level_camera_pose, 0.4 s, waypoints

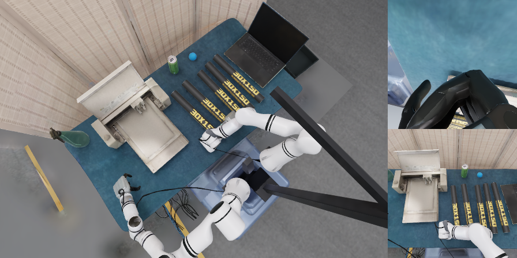R 190 1224 305, -47 84 25, 69 17 71, 47, tips -27 92 121, -37 131 138, -36 83 85, -46 84 66, -63 80 59. L -321 1154 -57, 48 85 23, -69 21 69, 70, tips 8 83 128, 21 142 144, 23 80 81, 36 84 68, 53 80 60. Camera 1258, 0 98 20, 100 0 0
R547806326453584525569517571047t500500500i500500500m500500500r500500500l500500500 L420789236548585523431521569070t500500500i500500500m500500500r500500500l500500500

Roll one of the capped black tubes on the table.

R548807326457586525570514570069t499496504i500508501 L420789236549584522431521569075t500501499i500499500
